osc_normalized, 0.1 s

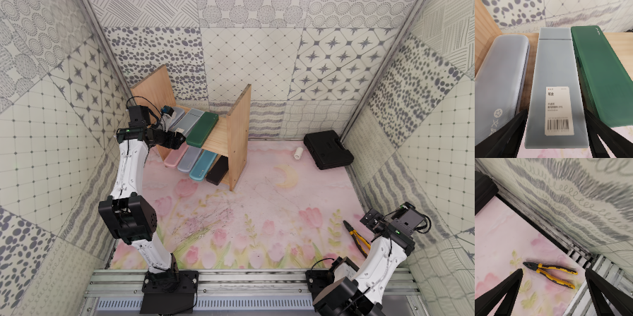R 152 -485 152, 41 -50 -76, -77 -64 0, 92. L 476 316 302, 69 -32 -65, -42 -91 1, 80. Camera -122 63 898, 63 -1 -78, 0 -100 1

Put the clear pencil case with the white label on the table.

[0.000, 0.000, 0.000, 0.000, 0.000, 0.000, -1.00, 0.000, 0.000, 0.000, 0.000, 0.000, 0.000, -0.75]
